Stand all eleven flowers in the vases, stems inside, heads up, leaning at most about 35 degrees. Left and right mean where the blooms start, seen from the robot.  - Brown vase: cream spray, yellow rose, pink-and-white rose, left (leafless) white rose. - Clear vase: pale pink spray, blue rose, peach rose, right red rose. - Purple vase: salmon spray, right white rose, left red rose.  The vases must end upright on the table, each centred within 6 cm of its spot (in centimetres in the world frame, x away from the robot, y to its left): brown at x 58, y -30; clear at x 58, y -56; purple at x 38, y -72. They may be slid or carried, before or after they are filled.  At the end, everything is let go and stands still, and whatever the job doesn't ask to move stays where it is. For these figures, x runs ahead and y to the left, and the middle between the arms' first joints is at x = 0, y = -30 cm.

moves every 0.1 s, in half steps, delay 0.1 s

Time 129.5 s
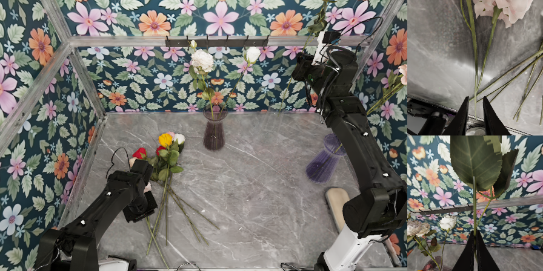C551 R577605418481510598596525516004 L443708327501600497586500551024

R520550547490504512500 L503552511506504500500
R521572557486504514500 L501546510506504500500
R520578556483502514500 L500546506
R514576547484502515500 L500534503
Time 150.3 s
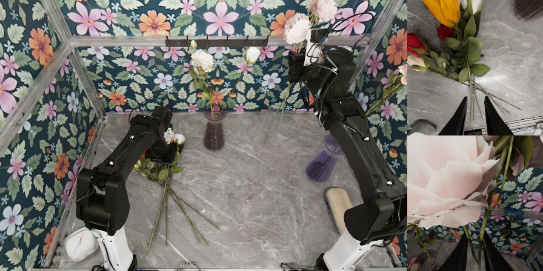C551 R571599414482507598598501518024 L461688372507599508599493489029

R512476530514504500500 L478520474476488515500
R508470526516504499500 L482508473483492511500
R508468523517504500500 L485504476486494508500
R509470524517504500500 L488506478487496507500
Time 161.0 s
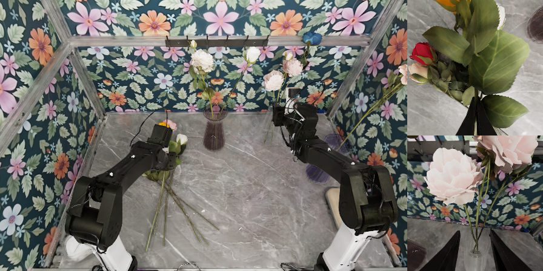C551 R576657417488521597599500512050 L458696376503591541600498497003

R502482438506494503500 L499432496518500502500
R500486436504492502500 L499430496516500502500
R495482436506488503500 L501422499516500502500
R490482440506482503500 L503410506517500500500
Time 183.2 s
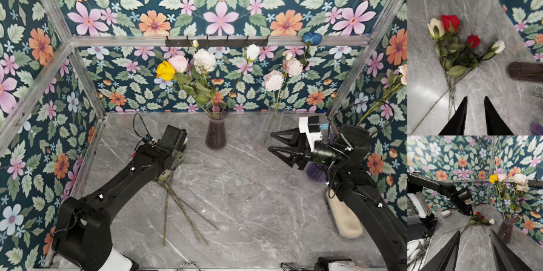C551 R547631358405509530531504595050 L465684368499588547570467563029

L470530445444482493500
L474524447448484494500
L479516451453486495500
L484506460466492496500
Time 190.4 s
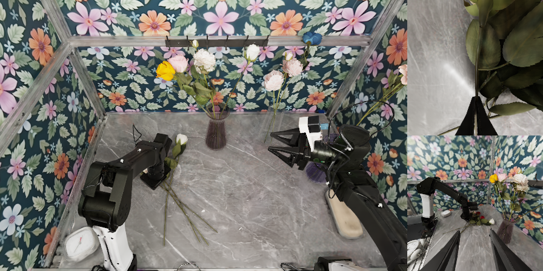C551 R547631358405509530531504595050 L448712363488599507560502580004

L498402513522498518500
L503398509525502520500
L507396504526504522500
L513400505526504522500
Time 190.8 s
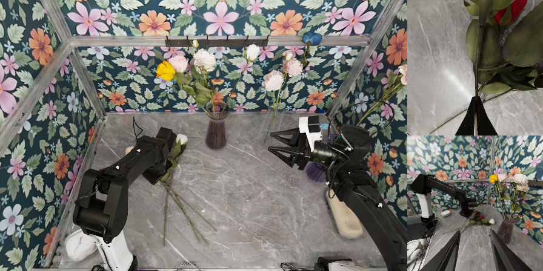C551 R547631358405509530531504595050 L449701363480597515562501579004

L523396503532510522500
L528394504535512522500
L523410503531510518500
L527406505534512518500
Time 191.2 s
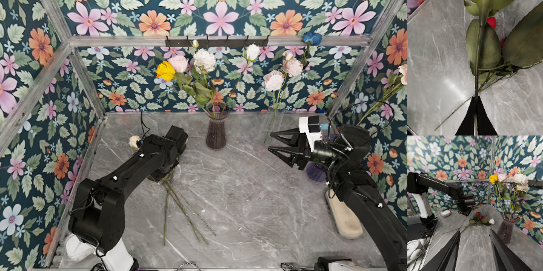C551 R547631358405509530531504595050 L455688362471591529570499572004

L528402506536514521500
L524412505534512518500
L532402505535514516500
L531398506536514518500
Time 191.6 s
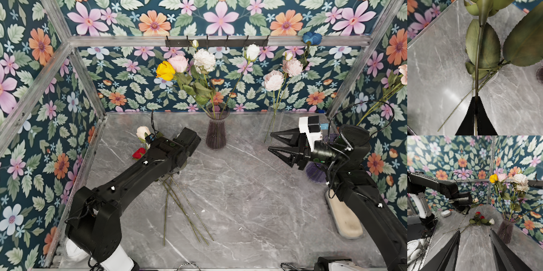C551 R547631358405509530531504595050 L460679361466584542576499564004

L524406508535512516500
L531402504536516515500
L530398502538520517500
L525408503535516514500
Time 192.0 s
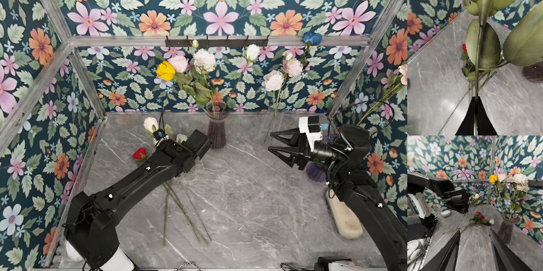C551 R547631358405509530531504595050 L466670361464575555582498556004

L532400505536522512500
L537394507541524511500
L531408509537520507500
L535402508540524504500
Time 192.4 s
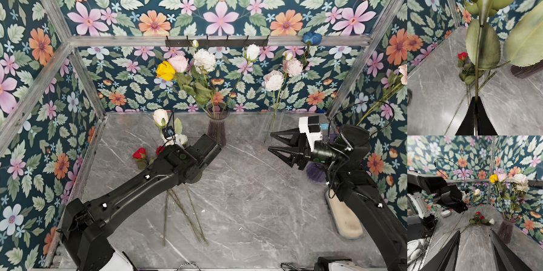C551 R547631358405509530531504595050 L472661359468566568590498544004

L538400508541528505500
L545398504544534505500
L552400500544538505500
L549402503544540503500
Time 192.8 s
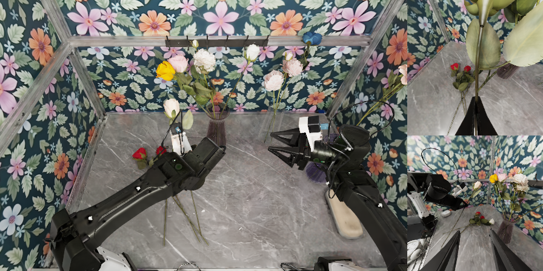C551 R547631358405509530531504595050 L477652359477555580595496530004

L551402504544540500500
L552404503543542495500
L557402501541546491500
L561406500540550487500
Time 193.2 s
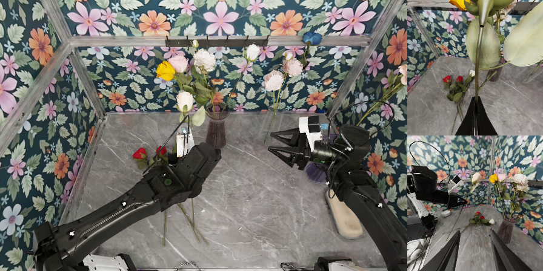C551 R547631358405509530531504595050 L483644358492542590599497510004

L564408497539554485500
L565408496537556484500
L567404495537556481500
R475500499501490504500 L564400492537556481500
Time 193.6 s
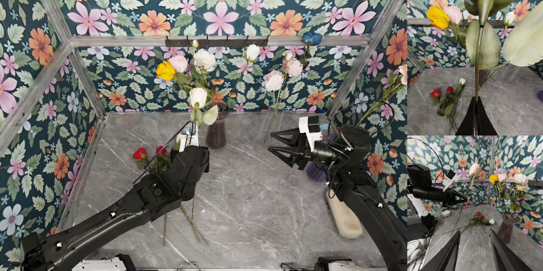C551 R547631358405509530531504595050 L491637357517530594599497483004

R449500499501480507500 L560400490539556480500
R426502501500474508500 L557398487539558480500
R421502501500472508500 L557396484542558480500
R422492502503476509500 L558390480543560478500
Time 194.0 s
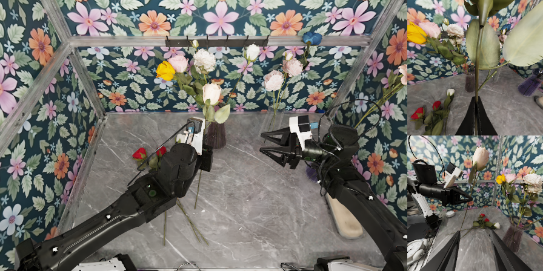C551 R536634358402506518519506598050 L498631358539521589592497461004

R424482504507480510500 L559388475543560478500
R422470505508488509500 L556386472543562478500
R423468509508494509500 L556388469543562478500
R447472511507500507500 L543400473537548481500
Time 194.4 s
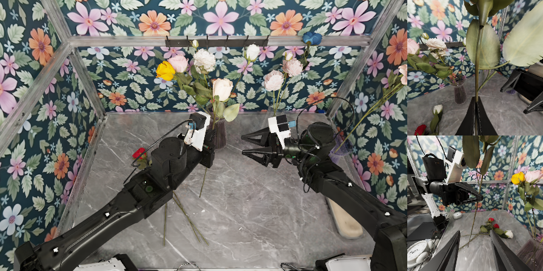C551 R525634357400504507507506600050 L503626358558512581581497442004

R454476516504504504500 L533412474533534482500
R457482519501508504500 L519414474529522481500
R452482516503506503500 L508414479527514482500
R463488516501506501500 L503418483524510482500
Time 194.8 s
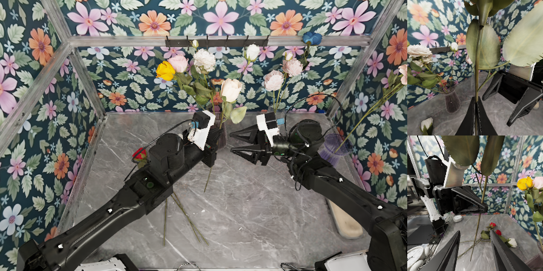C551 R517631357400502505505504600050 L508624357569508572573499431004

R471492519500508500500 L502422484524508482500
R474494519500508500500 L499426487522506482500
R473494515500506500500 L496434490519504485500
R473494515 L494448494514502489500
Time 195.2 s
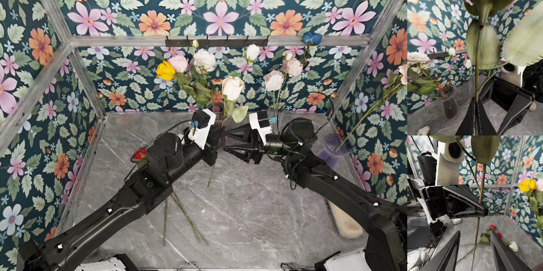C551 R512630358400501506506503600050 L509618355572501570570500428004

R476494515 L493466496509500492500
R477494514 L494484497504500496500
R476494512 L497498497
R480494511 L497504500
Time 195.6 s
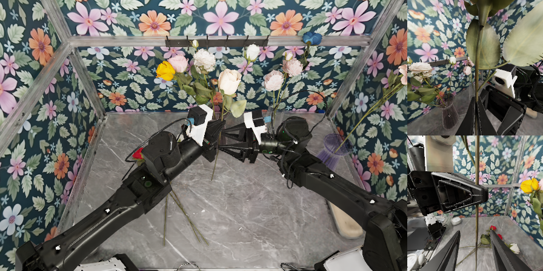C551 R509630359400501506506503600050 L508613355572494569569501428004

R486494511 L499508501
R491494511 L500510503
R493494510 L501510501
R493494510 L501510501
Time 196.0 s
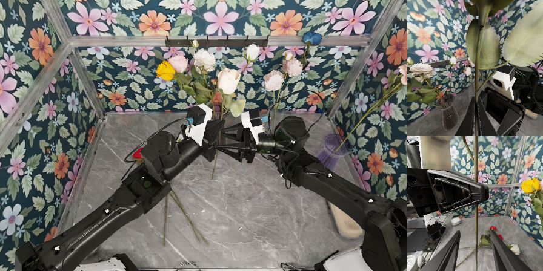C551 R508630359400502506506503600050 L508613355572494569569501428004

R494496508 L501510501
R496500504 L501510501
L501510501
L501510501
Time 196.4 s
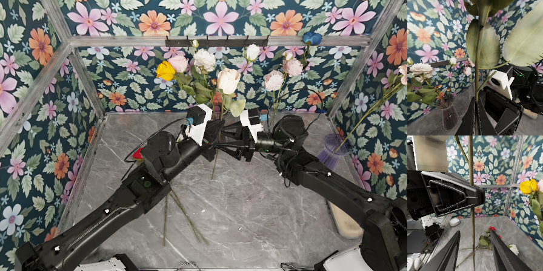C551 R507629360400501508508503600050 L508613355572494569569501428004

L501508501
L501508501
L501508501
L501508501
L501508501
L501506501
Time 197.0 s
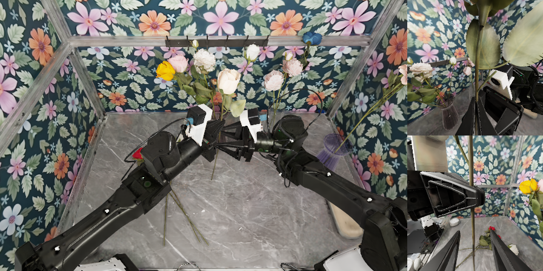C551 R507629360400501508508503600050 L508613355572495569569501428004

L500506500
L500504500
L501504501
L500504500
hold
R500500500501500501494
R500500500501500501494
R500500500500500500489
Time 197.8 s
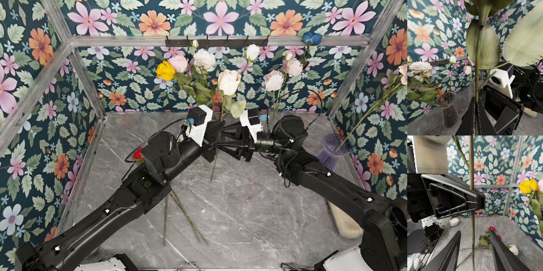C551 R507629360400501508508503600045 L508614355572495569569501428004

R500500500500500500489
R500500500500500500489
R500500500500500500489
R500500500500500500489
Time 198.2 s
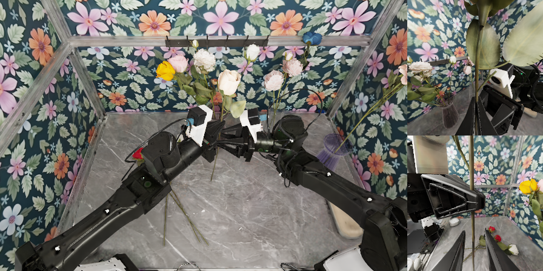C551 R507629360400501508508503600028 L508614355572495569569501428004

R500500500500500500489
R500500500500500500489
R500500500500500500490
R500500500500500500492
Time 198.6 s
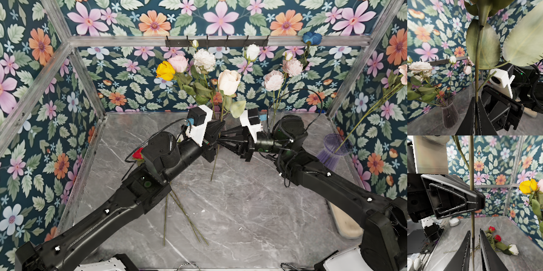C551 R507629360400501508508503600014 L508614355572496569569501428004

R500500500500500500494
R501500501500500500495
hold
hold
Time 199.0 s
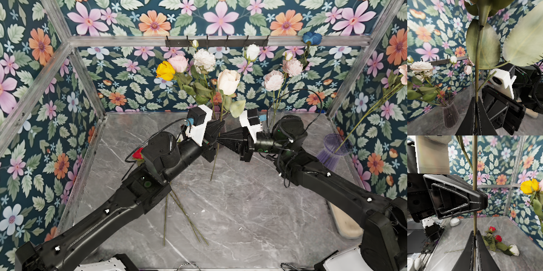C551 R507629360400501507507503600004 L508614355571496570570501429004

hold
hold
R501500501500502500504
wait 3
L501498499500500500527
L501498499500500500527
L500498500500500500517
hold
hold
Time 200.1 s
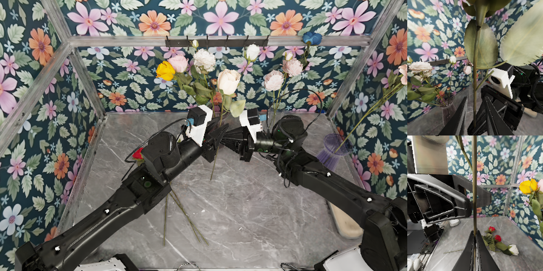C551 R507629360400501508508503600004 L508614355572495569569501428029

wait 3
R515478513 L481498485
R532458528 L464500468
R530454526 L463500467
R535446531500500500500 L457512466496498501500
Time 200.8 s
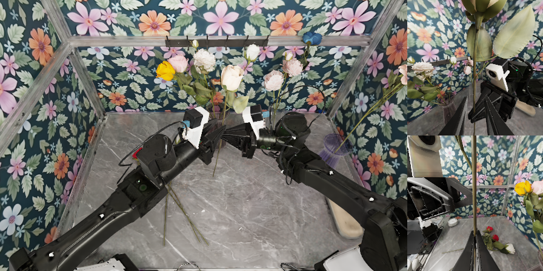C551 R510626363401501511511502599004 L505613351572494569569501428029

R535456531493504498500 L455528473490496507500
R526470525490502498500 L465542484487496510500
R533472532490514498500 L466560502474494513500
R539472535489522497500 L467578518464490517500
